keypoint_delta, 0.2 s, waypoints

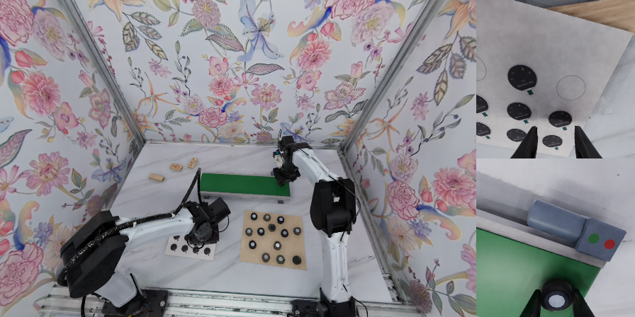R 194 749 507, -4 99 13, 96 0 29, 30. L -124 773 260, -1 100 9, 99 -1 12, 37. Camera 809, -1 76 65, 100 1 0

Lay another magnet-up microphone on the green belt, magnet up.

R500500500507500502493500498 L500500500496500500505500501
